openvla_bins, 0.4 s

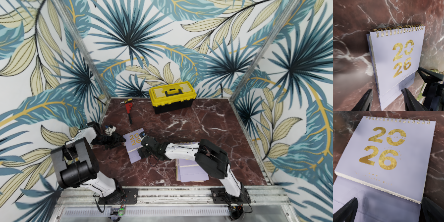R -148 244 792, -56 14 81, 71 -42 57, 92. L -292 204 771, 55 30 77, 73 -62 -28, 47. Camera 797, 1 -62 -78

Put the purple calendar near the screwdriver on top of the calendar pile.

109 142 120 130 154 156 251 128 128 128 128 128 128 128
